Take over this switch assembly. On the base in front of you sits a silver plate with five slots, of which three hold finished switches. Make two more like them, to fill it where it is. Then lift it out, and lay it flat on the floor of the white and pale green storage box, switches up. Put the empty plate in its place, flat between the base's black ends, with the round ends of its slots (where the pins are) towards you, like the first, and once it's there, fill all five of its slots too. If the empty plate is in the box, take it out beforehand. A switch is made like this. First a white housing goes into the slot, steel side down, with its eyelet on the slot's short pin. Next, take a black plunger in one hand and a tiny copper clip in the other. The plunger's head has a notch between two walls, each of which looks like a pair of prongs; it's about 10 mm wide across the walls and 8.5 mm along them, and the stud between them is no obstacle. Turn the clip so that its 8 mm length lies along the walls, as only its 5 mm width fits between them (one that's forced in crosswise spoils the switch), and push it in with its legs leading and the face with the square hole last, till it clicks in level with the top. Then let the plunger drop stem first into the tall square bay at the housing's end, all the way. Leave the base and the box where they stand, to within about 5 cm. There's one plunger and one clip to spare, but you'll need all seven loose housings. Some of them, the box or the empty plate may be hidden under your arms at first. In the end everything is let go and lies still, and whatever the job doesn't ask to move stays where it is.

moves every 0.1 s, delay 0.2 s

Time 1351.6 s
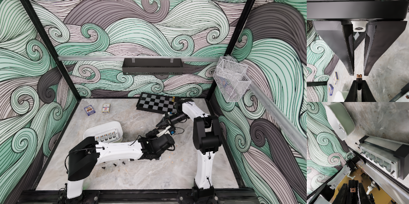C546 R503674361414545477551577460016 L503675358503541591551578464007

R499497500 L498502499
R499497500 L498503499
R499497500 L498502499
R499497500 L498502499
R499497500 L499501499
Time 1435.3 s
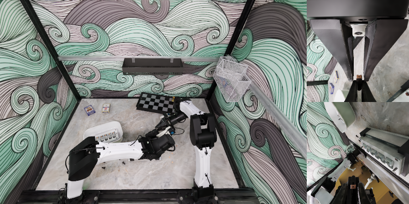C546 R502674359414538467550577460006 L503676358501542591550578463007

R500500500500500500494
R500500500499500499494
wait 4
L500500500
hold
L500501500500500500516
L500501500500500500516
L499501500500500500513
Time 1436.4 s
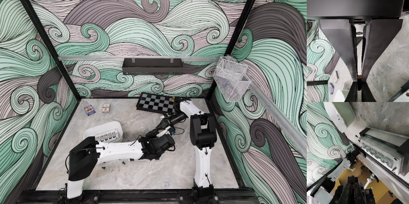C546 R502674359414539467550577460007 L503675358501542591550578463009

L498502499
R500501502 L497503499
R500501502 L497503499
R500501502 L490506488496501508500
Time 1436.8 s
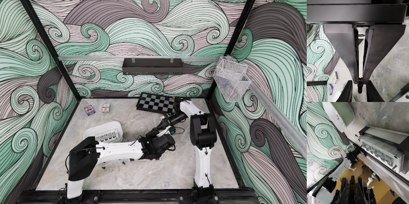C546 R502674358414539466550576458007 L503675358502541591552577464021

R500501502 L484508476493502513500
R499501502 L473507473488497508500
R499500502 L465505473485491500500
L457504477483485494500
L453504479482481491500
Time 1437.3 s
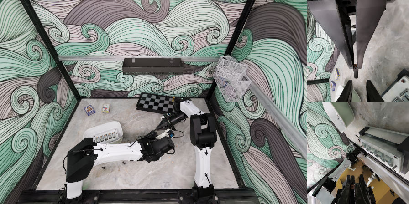C546 R502674358414539467550576459007 L498677352499549587547577457021

R504506507507498499494 L452505479481480490500
R509511513513497497494 L451507479480479490500
R502510507514497489494 L450509479480479490500
R493510497512499482494 L450512478479479491500
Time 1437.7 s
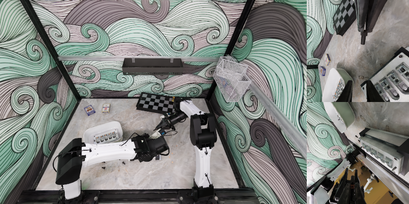C546 R502673360415541468551578464007 L487676346492563577563563455021

R487506489511500477494 L452513477479480491500
R481500485511501474494 L454513478479480491500
R481501488512502474494 L454514477478480491500
R484507491511504473494 L455513476478481491500
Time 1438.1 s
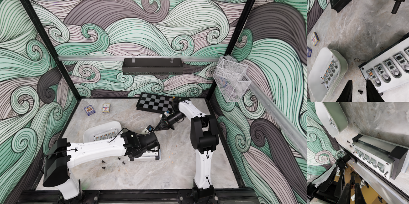C546 R499674357424559472565573477007 L474677341488577563579545459021

R485511491510505474494 L454513477479482492500
R484510491510505475494 L455513478480482493500
R484509489511505477494 L455513479481483494500
R483508490512504477494 L455514479481483494500
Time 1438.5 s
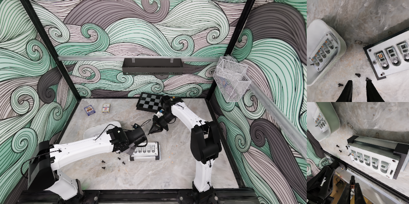C546 R490675350443580480582556488007 L458680336489589543592526471021

R483509490512504478494 L454516478480484495500
R483510492513503478494 L455516479480484494500
R485511496515504478494 L458519477479485494500
R488510501516504479494 L463520476479487494500
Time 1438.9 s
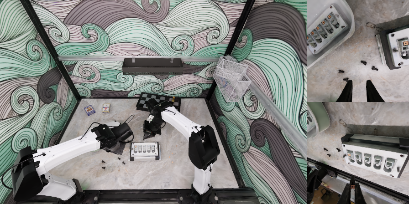C546 R484678343460590485591540495007 L446683332490595529598515484021

R493510506514505484494 L475517479483492496500
R497514509513505484494 L483518481484494496500
R499518509511504485494 L487518484486495496500
R497518508511503485494 L488519485487495496500
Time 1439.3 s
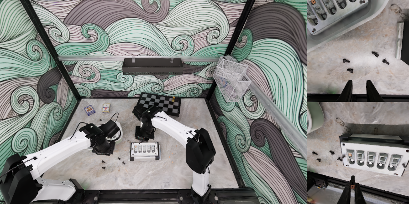C546 R480679340474597497597526500007 L436688328495599514600506497021

R496516507510503487494 L490516489489496497500
R498513508510503489494 L496510491492499498500
R500513509509503490494 L498505493494500499500
R501513510509503490494 L499504494495501500500
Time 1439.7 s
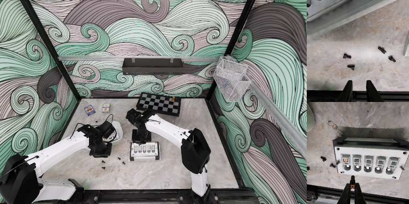C546 R478684340486599504599514503007 L433692326499600505600501503021

R500514509509503490494 L497503494496501501500
R499514508509502490494 L497503494496501502500
R499512508508502491494 L496504494496500502500
R500509509507503493494 L496503494496500502500
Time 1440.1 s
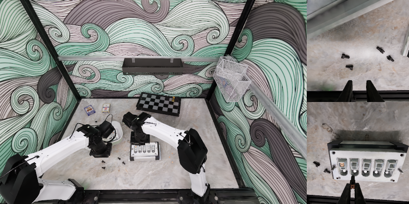C546 R478687340494599510600505504007 L433692326500600505600499503022

R500506509506503496494 L496503494496500502500
R501504508505503497494 L497503495497500502500
R500504507504503498494 L498502497
R500504506503502498494 L499501498
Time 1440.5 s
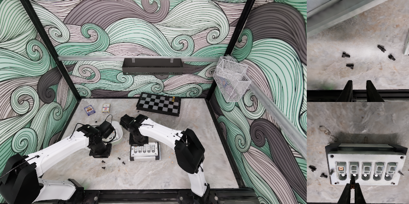C546 R478688341498599513600502504007 L433693325500600503600500503022

R500504506503502498494
R500504505503502498494
R499503503
R499501502
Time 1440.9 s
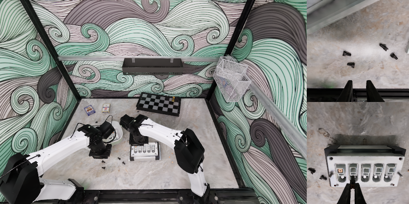C546 R478689342499599515600500503007 L432693324499600501600501503022

hold
hold
hold
hold
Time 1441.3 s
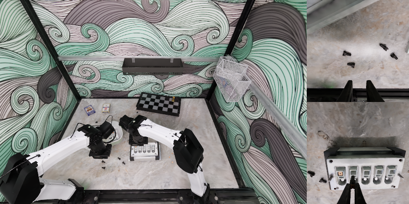C546 R478689342500599516600500502007 L432693324499600501600501503022

R500503500
R500505500
R501508500
R502510499
R503513498
R504515497
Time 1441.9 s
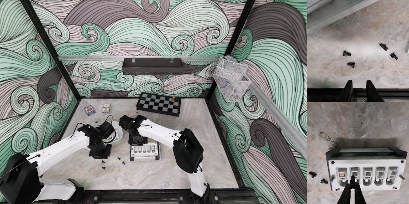C546 R477689343499598518600501502007 L432693324499600501600501503022

R504512497
R504509497
R504507497
R505506497
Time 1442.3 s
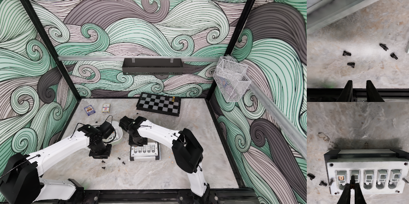C546 R477692343499598517600501502007 L432693324499600501600501503022

R505506496
R504505497
R504504497
R504504497
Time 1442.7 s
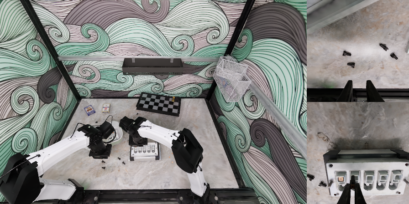C546 R477692343499598517600501502007 L432693324499600501600501503022

R504504497
R504503497
R504503497
R504503497
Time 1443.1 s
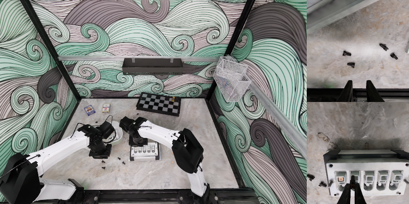C546 R477692343498598518600501502007 L432693324499600501600501503022

R504503497
R504503497
R504503497
R504503497
R504500497
R505496496
R505496496
R505497496
R505497496
R505497496
R505497496
R505497496
R505497496
R504497496
R498496501
R494495504502499503494
R494495504502499503494
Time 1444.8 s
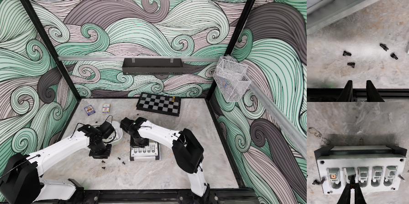C546 R480693341502599515600497502007 L432693324499600501600501503022

R494495504502499503494
R494495504502500503494
R494495504502500503494
R494495504502500503494
R495496504502500502494
R496496503
